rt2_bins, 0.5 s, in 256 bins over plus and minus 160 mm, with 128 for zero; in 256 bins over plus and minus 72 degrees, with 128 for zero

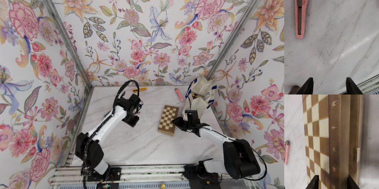R 316 -187 57, 51 44 -74, -29 -72 -63, 41. L 268 137 169, 9 -7 -99, -57 -82 1, 49. Camera -89 79 899, 63 -2 -77, -2 -100 1

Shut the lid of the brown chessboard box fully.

0 124 117 127 128 128 128 148 128 128 128 128 128 128 126
